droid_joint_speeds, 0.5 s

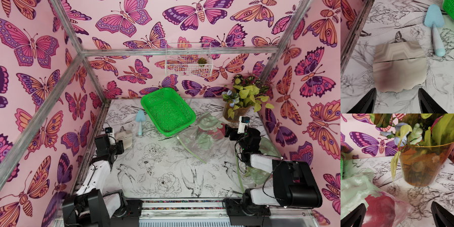R joints -3 81 23 40 -5 3, 387 -310 138, 95 4 -31, 1 -100 -8, 91. L joints 15 64 27 -7 4 4, 301 371 101, 72 11 -69, 16 -99 1, 59. Camera -121 50 891, 63 1 -78, -1 -100 -2

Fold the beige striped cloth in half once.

[0.00, 0.00, 0.00, 0.00, 0.00, 0.00, 0.00, 0.00, 0.00, 0.18, -0.26, -0.01, 0.00, 0.23]
